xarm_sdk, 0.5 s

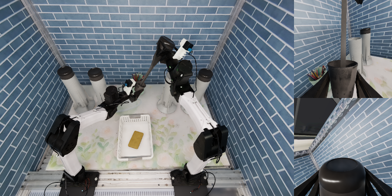R 488 -163 544, 86 25 44, 46 -74 -49, 86. L 446 -21 289, 62 -79 2, -77 -61 -19, 56. Camera -128 -57 881, 64 -2 -77, -1 -100 1
right.set_servo_cartesian([488.4, -163.1, 543.8, -48.2, -49.2, -108.0])
right.set_gripper_position(789)
left.set_servo_cartesian([446.0, -20.9, 289.3, -82.5, -79.1, -149.2])
left.set_gripper_position(516)

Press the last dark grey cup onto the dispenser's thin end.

right.set_servo_cartesian([493.0, -162.0, 538.0, -49.7, -49.3, -107.2])
right.set_gripper_position(409)
left.set_servo_cartesian([445.4, -20.6, 287.0, -83.0, -79.2, -148.7])
left.set_gripper_position(144)
